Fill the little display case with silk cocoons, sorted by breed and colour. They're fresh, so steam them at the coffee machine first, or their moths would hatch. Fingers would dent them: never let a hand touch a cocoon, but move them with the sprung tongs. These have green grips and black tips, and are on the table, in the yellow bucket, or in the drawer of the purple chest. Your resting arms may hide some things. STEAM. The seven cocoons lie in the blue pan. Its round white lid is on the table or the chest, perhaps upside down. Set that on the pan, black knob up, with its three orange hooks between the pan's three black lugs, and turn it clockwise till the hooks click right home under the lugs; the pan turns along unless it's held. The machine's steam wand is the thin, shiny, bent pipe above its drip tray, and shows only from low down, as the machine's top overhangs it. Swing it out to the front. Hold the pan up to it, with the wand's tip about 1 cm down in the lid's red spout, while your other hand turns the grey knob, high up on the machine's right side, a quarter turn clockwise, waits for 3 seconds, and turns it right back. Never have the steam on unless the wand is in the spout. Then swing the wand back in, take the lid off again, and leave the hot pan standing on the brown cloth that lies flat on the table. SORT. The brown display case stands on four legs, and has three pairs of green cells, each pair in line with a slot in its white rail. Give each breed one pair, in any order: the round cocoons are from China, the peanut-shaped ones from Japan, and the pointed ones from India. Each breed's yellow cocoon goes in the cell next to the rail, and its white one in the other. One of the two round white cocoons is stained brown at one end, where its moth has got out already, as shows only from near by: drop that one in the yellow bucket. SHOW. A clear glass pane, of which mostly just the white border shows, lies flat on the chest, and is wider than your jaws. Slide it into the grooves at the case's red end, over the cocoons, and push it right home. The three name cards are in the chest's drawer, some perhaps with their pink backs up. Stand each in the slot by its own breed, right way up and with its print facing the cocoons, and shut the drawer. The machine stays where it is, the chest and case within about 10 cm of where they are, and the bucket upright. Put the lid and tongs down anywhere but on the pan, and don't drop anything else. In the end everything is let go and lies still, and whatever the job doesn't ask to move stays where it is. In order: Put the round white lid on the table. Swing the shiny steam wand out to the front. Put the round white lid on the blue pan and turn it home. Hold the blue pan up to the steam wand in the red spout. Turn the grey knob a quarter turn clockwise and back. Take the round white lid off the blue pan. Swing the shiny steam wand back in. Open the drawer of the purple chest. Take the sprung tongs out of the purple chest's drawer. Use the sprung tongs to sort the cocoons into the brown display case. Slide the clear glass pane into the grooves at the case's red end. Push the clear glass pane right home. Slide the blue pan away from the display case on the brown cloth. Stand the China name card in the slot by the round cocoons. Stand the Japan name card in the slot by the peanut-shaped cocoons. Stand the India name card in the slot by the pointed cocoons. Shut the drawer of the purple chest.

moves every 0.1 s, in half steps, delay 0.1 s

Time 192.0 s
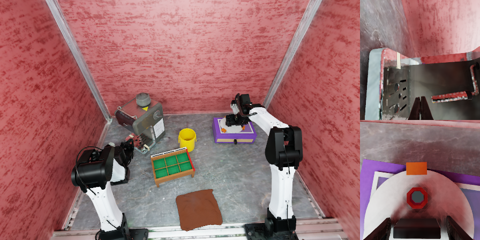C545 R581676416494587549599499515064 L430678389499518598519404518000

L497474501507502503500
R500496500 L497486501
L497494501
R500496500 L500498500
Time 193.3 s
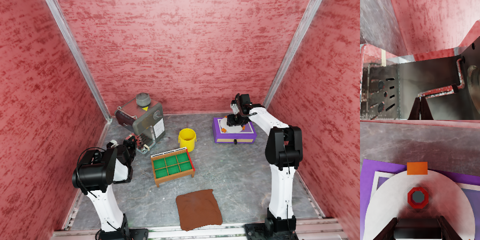C545 R581676416494587549599499515048 L438672391496513599522403514000

L554506506495480496500
R500474489494500499490 L544508519495486496500
R503454477489500500490 L532508531495490496500
R500420489496500500490 L511510540494490498500
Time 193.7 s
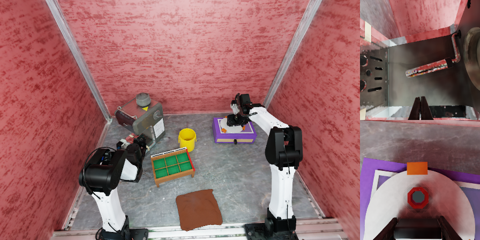C545 R581674415494588547599499515048 L449670393494512599521403513000

R497398507506500501490 L498526540492490499500
R491420492506522501490 L496528544492494499500
R485454470501542503490 L498526545494496498500
R468492423497566507490 L497522542
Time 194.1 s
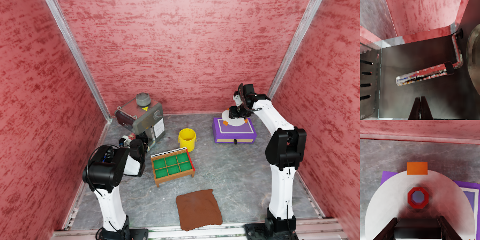C545 R581659416497586552600499508048 L448671398491513599521403515000

R448504393502582510490 L495518541
R446508372510584511490 L494518530
R456500374521586511490 L494518519
R479516382527578509490 L497518512
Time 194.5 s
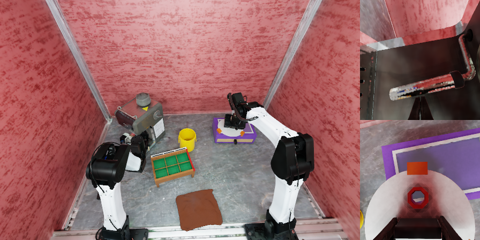C545 R570662392511588546597501475048 L448671402491513599521403515000

R495536385524572506490 L496518509
R509570393514560502490 L496518509
R514590402507548499490 L496518509
R518596417504536495490 L497518507
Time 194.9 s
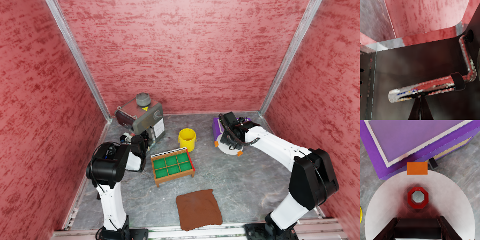C545 R568672370523587545586503450048 L448671403490513599521403515000

R522594424503526493490 L498516504
R514584456505518493490 L498514499
R510576482509512495490 L501510498
R507560503511508496490 L501506498
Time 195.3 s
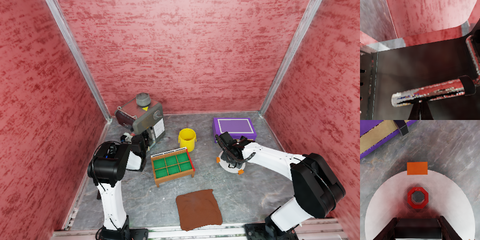C545 R570686358528587540582500442048 L448673404490514599520403516000

R506556507507504494490 L500506500
R507550503501504492490 L500506500
R510546498498502490490 L500504500
R512534497498502488490
